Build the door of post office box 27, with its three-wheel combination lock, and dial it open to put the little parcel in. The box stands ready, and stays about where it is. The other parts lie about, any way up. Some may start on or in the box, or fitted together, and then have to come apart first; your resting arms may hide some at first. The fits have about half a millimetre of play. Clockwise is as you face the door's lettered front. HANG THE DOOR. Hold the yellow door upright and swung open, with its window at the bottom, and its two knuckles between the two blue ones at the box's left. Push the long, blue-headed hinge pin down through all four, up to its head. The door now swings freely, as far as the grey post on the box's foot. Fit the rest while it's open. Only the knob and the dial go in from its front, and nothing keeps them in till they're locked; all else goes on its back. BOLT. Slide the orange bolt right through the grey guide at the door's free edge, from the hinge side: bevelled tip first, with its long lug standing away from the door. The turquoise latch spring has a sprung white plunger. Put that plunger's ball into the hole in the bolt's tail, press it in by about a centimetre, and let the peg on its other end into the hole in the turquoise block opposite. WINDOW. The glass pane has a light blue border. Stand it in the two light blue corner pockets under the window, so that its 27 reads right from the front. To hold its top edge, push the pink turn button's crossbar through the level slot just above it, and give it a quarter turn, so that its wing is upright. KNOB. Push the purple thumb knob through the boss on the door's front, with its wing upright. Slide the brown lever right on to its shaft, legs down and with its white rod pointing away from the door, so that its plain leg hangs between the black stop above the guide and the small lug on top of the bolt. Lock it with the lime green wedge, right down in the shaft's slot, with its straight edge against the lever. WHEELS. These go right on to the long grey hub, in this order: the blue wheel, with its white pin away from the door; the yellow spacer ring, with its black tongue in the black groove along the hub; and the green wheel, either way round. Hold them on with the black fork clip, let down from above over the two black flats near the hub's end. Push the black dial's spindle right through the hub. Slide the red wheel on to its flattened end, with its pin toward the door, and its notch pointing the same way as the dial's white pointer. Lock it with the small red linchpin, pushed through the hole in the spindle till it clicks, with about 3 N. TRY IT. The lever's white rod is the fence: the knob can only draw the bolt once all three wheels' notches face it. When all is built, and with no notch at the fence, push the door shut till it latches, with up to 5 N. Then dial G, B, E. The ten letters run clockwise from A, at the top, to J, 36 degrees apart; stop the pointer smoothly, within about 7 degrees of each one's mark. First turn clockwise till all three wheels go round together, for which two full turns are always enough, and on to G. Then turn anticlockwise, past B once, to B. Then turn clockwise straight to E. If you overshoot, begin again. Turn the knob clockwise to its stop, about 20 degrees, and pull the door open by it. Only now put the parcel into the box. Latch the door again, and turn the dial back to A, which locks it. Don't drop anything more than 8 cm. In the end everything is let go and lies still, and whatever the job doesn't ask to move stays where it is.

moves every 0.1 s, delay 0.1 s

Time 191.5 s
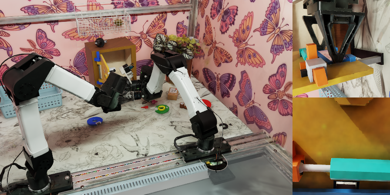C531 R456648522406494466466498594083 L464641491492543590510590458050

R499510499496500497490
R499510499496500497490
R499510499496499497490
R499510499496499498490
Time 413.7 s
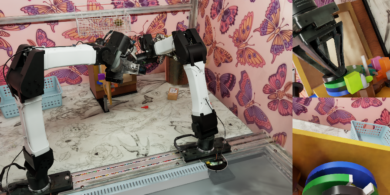C531 R464622525406516470467481592036 L472613502502553585481583448082

R500500500500500500490
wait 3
R500499500498502499490
R499497499496503497490
R498496499495504497490
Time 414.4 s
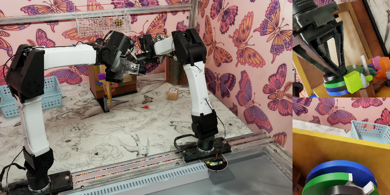C531 R464623525406516470467483593036 L472613502502553585481583448082

R497493498496504497490
R498490498
R498488498
R498488498
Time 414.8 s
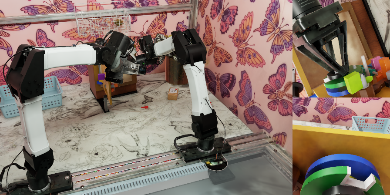C531 R464624525406518471468489594036 L472613502502553585481583448082

R499488498
R499488498
R499488498
R499489499
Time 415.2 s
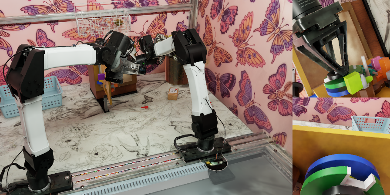C531 R464624525406518471469490595036 L472613502502553585481583448082

R499489499
R499489499
R499490499502499502490
R499490499502499503490
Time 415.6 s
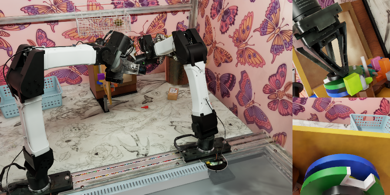C531 R464624525406520473471491595036 L472613502502553585481583448082

R500490499503499503490
R500490499503499503490
R499491499503498503490
R500491499503498503490
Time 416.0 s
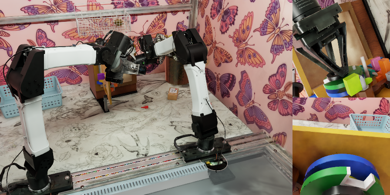C531 R464624525406520473471491595036 L472613502502553585481583448082

R501494500503499502490
R502496501504500502490
R502497501504500502490
R503500501504500501490
R503503501504500501490
R503504501503500501490
R503506501503500501490
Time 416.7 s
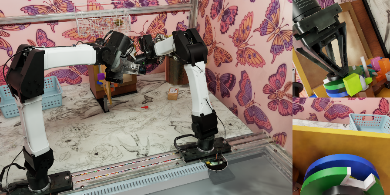C531 R464624525406520474471490595036 L472613502502553585481583448082

R503509501
R503510501
R503512502
R503514502
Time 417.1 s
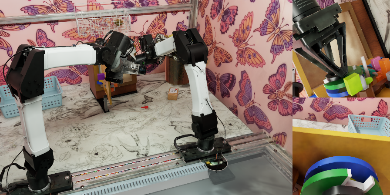C531 R464623525405519474472487595036 L472613502502553585481583448082

R503516501
R503516501
R503516501
R503516502
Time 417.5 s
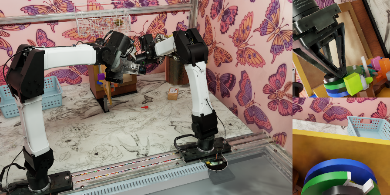C531 R464623525405519474472486595036 L472613502502553585481583448082

R503516502
R503516501
R502516501498499497490
R502515501498500497490
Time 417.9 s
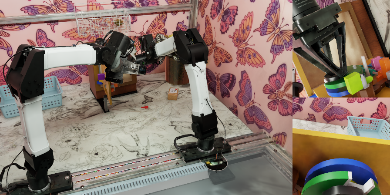C531 R464623525405519474471484594036 L472613502502553585481583448082

R502514501496500497490
R501513501495500497490
R501511500495500497490
R500508500496500497490
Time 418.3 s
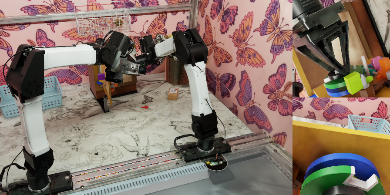C531 R464625525405519474471483594036 L472613502502553585481583448082

R500502500498500498490
R500502500
R501502500
R500502500
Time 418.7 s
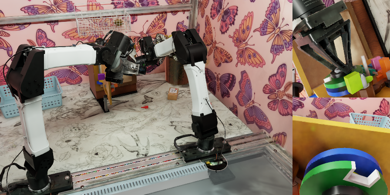C531 R464626525406520473470485594036 L472613502502553585481583448082

R500502500
R500503501500500500490 L499499503499499499460
R499503502501500501490 L497497506499498497460
R499503502501500501520 L497493511499496492471
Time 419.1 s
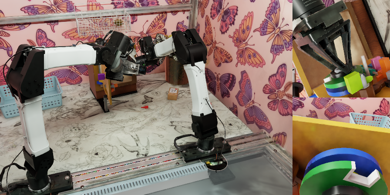C531 R464626525406520473470485594036 L472613502502553585481583448053

R499503501501500501520 L498489516498494487492
R499503502501500501518 L495486522497492482500
R499499502503500502500 L495485524496491479500
R500495503504500502500 L494486524496490477500
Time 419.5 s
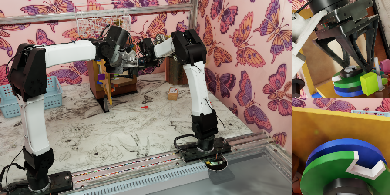C531 R464628525406521473470489595055 L471609507504553585495585447036

R502494503504500503500 L494488523495490476500
R508493504504500502500 L493490523495490476500
R514493505503500502500 L492492523494490475500
R524494508502502499500 L491493522494491475500
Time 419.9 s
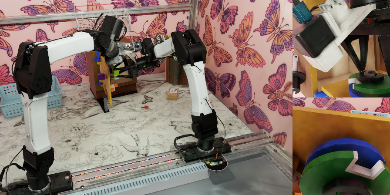C531 R465628525406520473470487594055 L468603515506553584520582447036

R531494508501504497500 L491493522494491475500
R536495507500506492530 L490494521494491475500
R540495504500508489530 L490495521495491474500
R542496501501511484516 L488497521495490474500
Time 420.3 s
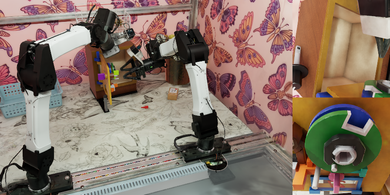C531 R475632528406525477475494597084 L463598523510554584547572448036

R545498499501513481500 L488498521495490474500
R546503498500514478500 L487497522495491474500
R547512497497514476500 L486497522495491474500
R548517497496515475500 L484498521495491474500
